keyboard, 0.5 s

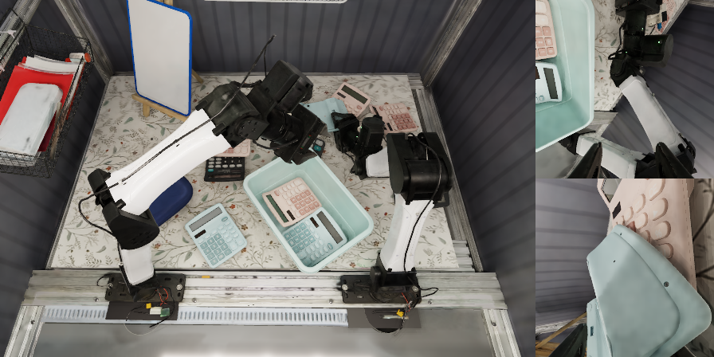R 215 823 627, -36 33 87, 24 94 -26, 55. L 103 558 373, 66 72 20, 53 -64 56, 44. Camera 870, 0 89 46, 100 0 0

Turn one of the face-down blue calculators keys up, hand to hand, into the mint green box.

R> d1 r4 w1 i1 x42 L> a1 r1
